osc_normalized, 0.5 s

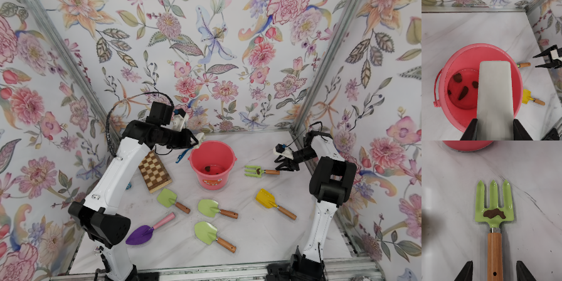R 430 -348 85, 13 69 -71, 98 -21 -3, 42. L 412 54 309, 40 -58 -71, -35 -81 47, 33. Camera -58 -13 822, 68 -1 -73, -5 -100 -3

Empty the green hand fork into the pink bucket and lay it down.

[0.008, 0.060, -0.248, -0.013, -0.002, -0.017, 0.24, 0.000, 0.000, 0.000, 0.000, 0.000, 0.000, 1.00]
